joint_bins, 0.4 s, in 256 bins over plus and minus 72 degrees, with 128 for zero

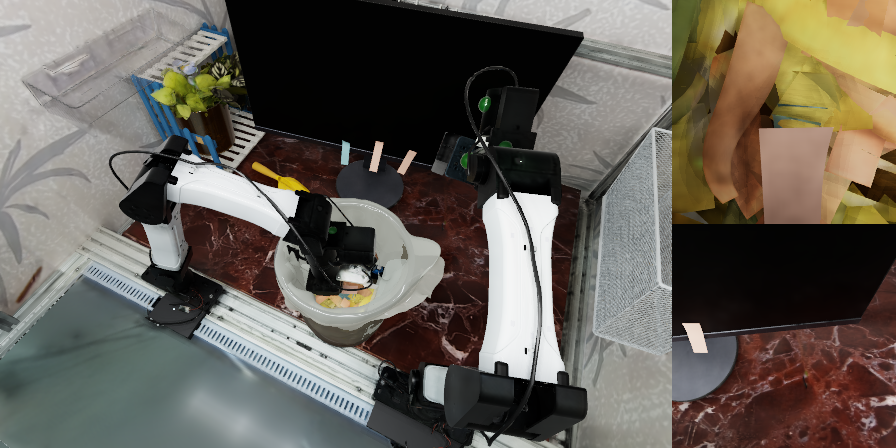R joints 17 76 93 -60 6 11, 338 -220 348, 73 12 -67, 8 -99 -8, 94. L joints -72 105 82 -61 0 0, 114 -42 100, 3 -11 -99, -95 -31 0, 17. Camera -172 -191 811, 51 25 -82, 43 -90 0

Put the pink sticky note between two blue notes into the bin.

128 128 128 128 128 128 255 128 128 128 128 128 128 7
